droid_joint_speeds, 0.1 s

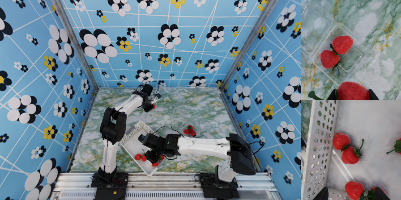R joints 73 98 71 -40 0 20, 116 77 114, 11 38 -92, 81 -57 -14, 57. L joints -25 120 99 -44 1 32, 454 91 102, 35 -19 -92, -81 -55 -20, 38. Camera -117 71 885, 63 1 -77, 0 -100 -1

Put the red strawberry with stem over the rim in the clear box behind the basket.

[0.03, -0.01, -0.01, -0.01, 0.04, 0.03, 0.39, -0.01, 0.00, -0.01, 0.01, 0.00, -0.01, 0.63]
